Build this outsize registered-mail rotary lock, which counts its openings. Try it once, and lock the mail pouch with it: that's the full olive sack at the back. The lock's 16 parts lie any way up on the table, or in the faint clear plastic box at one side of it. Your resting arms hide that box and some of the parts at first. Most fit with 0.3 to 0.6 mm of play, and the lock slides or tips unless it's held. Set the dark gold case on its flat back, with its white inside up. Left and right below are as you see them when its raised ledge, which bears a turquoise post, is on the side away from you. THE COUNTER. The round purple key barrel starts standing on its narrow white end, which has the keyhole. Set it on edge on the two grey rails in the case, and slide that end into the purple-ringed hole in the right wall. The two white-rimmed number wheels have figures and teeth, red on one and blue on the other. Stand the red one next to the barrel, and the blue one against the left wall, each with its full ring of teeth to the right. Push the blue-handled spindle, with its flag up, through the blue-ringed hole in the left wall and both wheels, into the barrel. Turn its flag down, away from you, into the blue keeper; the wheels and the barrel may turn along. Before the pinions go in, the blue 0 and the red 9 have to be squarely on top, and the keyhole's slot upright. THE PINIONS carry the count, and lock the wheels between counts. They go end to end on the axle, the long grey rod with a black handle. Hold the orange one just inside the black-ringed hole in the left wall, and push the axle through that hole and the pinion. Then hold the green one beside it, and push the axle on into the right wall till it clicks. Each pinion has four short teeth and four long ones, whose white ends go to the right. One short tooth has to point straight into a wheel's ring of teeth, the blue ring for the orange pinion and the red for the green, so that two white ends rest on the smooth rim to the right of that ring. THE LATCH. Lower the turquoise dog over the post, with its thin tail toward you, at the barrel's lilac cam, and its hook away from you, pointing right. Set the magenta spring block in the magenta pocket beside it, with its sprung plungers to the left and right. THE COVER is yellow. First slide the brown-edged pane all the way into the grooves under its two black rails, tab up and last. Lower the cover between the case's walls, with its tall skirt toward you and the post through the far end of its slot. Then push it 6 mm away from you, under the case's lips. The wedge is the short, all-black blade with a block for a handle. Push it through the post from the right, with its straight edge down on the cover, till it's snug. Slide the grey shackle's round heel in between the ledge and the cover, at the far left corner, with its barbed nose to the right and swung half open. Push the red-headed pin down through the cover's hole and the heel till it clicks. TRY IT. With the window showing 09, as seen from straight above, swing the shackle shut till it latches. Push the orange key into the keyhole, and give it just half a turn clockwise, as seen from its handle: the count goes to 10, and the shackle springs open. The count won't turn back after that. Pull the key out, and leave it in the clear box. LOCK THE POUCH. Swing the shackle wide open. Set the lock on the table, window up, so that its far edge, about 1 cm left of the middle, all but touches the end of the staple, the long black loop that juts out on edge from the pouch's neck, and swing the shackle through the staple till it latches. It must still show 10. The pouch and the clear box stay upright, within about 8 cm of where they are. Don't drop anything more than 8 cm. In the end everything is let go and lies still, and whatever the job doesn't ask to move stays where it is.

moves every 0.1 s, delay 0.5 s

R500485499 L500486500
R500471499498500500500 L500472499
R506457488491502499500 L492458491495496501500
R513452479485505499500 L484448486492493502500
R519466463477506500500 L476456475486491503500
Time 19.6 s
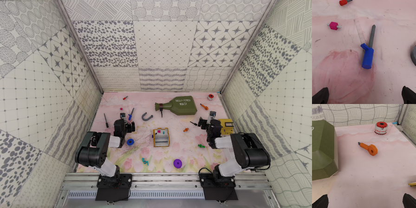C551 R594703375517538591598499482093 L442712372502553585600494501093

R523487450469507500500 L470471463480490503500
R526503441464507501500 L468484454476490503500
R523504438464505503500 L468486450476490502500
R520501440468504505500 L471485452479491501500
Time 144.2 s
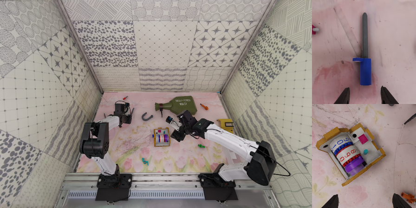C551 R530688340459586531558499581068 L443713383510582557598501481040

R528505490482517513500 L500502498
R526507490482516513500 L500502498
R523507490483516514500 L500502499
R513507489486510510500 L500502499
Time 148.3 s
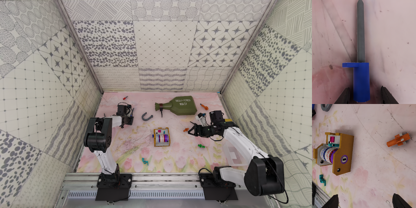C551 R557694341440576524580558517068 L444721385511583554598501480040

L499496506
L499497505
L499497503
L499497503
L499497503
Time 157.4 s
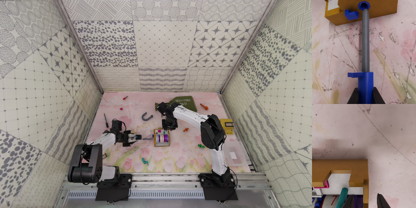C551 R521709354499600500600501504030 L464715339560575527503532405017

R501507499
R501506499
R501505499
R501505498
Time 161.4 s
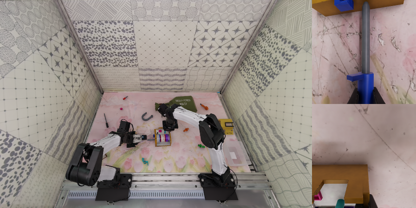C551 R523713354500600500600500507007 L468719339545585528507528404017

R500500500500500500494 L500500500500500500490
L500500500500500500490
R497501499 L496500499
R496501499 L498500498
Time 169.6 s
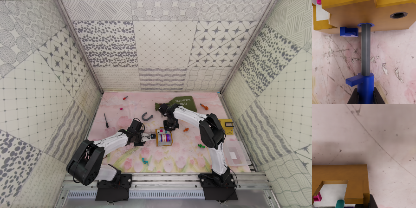C551 R524713355502600500600498507007 L479716340536588531507530405017

R496520490495499499494 L509499500501500500490
R496520490495499499494 L509499500
R496520490495499499494 L508499500
R496520490495499499494 L508499500
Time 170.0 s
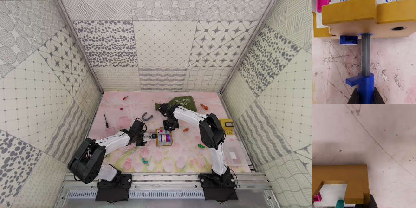C551 R524713355502600500600498507007 L481716340536588531507530405017

R496520490495499499494 L509499500
R496520490495499499494 L509499500
R496520490495499499494 L509499500
R496520490495499499494 L509499500
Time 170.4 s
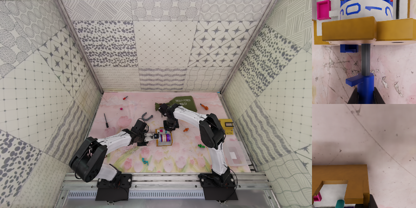C551 R524713355502600500600498507007 L484716340536588531507531405017

R496520490495499499494 L509499500
R496520490495499499494 L509499500501500500490
R496520490495499499494 L509499500
R496520490495499499494 L509499500
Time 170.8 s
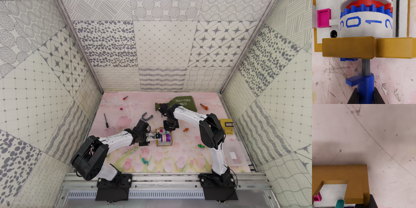C551 R524713355502600500600498507007 L486716341536588531507531405017

R496520490495499499494 L508498500501500499490
R496520490495499499494 L508497501501501498490
R496520490495499499494 L508496501
R496520490495499499494 L510495501502502497490
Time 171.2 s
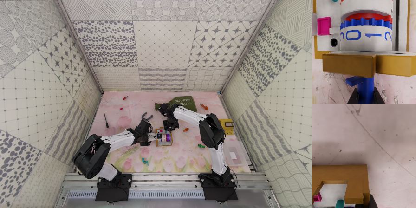C551 R524713355502600499600498507007 L489716341536588532507531405017

R496520490495499499494 L511494502502502497490
R496520490495499499494 L511493502502502496490
R496520490495499499494 L512492502502502495490
R496520490495499499494 L513491502503503495490
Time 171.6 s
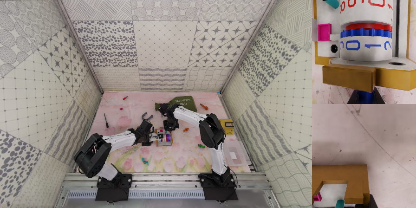C551 R524713355502600499600498507007 L491716341536588532507532405017

R496520490495499499494 L513491502502502495490
R496520490495499499494 L512491502502503495490
R496520490495499499494 L512491502502503495490
R496520490495499499494 L512491502503503495490
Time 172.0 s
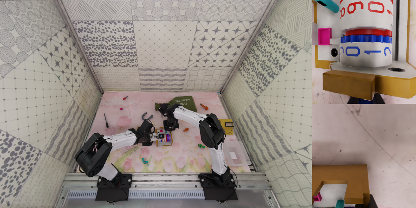C551 R524713355502600499600498507007 L492716341536588532507532405017

R496520490495499499494 L512491502503503495490
R496520490495499499494 L512491502503503495490
R496520490495499499494 L512491502502503495490
R496520490495499499494 L512491502502503495490
R496520490495499499494 L509494502498502496490
R496520490495499499494 L506495501495502497490
R496520490495499499494 L503497500492501498490
R496520490495499499494 L501499500491501498490
R496520490495499499494 L499500499490500499490
R496520490495499499494 L499500499485500498490
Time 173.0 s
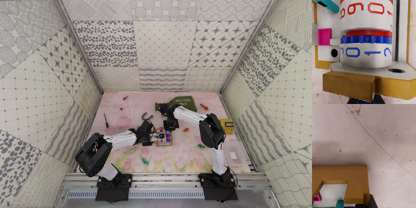C551 R524713355502600499600498507007 L492716341536588532507532405017

R496520490495499499494 L499500499479500498490
R496520490495499499494 L498500498474501498490
R496520490495499499494 L498500498473501498490
R496520490495499499494 L498500498474501497490
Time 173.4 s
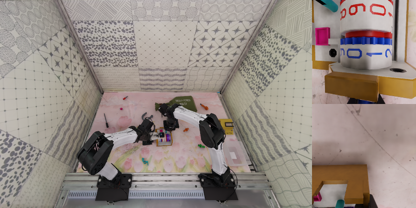C551 R524713355502600499600498507007 L492716341535590525507524403017

R496520490495499499494 L498500497474501497490
R496520490495499499494 L498499497474500497490
R496520490495499499494 L498499497474500497490
R496520490495499499494 L498499497474500497490
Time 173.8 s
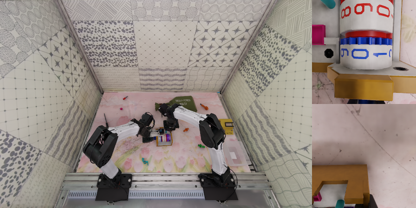C551 R524713355502600499600498507007 L492716341537593502508499400017

R496520490495499499494 L498499497474500497490
R496520490495499499494 L498499497473500497490
R496520490495499499494 L498498497473500496490
R496520490495499499494 L498498498481500497490
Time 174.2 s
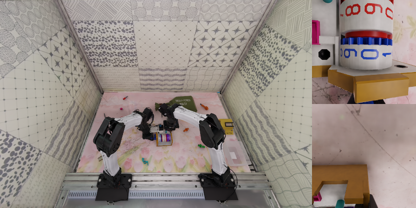C551 R524713355502600499600498507007 L492716340538590479508474404017

R496520490495499499494 L498498498490499497490
R496520490495499499494 L498499498496499498490
R496520490495499499494 L499499499497499498490
R496520490495499499494 L498499499497499498490
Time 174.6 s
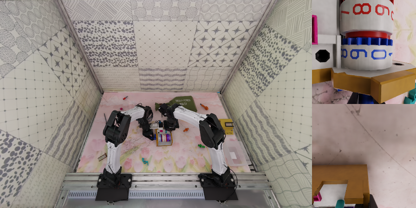C551 R524713355502600499600498507007 L492715340540578452507445417017

R496520490495499499494 L499499499497499498490
R496520490495499499494 L499499499497499498490
R496520490495499499494 L499499499497499498490
R496520490495499499494 L499499499497499498490
